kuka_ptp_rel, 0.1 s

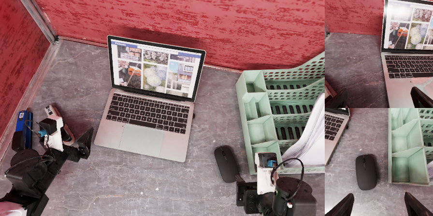R joints 14 80 50 -19 0 -4, 363 -218 124, 63 15 -76, 30 -95 6, 80. L joints 2 89 20 50 6 -5, 390 301 102, 95 -8 -31, -5 -99 11, 94. Camera 242 -4 761, 38 10 -92, 23 -97 -1

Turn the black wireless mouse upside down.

R: PTP_REL {A1 0.55, A2 3.34, A3 3.63, A4 -3.54, A5 -0.61, A6 -0.63}
